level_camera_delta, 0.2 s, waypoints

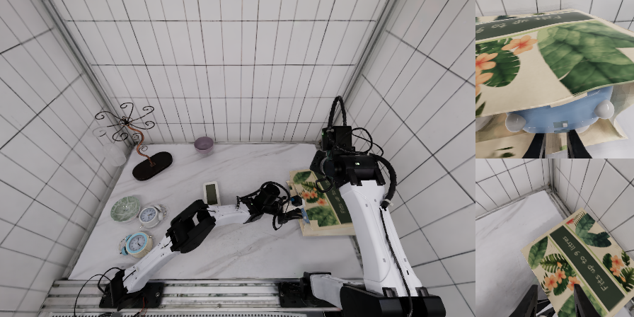R 302 485 383, 35 72 60, 87 0 -50, 36. L 261 737 321, 95 30 -10, -11 2 -99, 18. Camera 800, 0 76 65, 100 0 0

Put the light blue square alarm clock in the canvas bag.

R500500500500500500500 L516513490498502501499
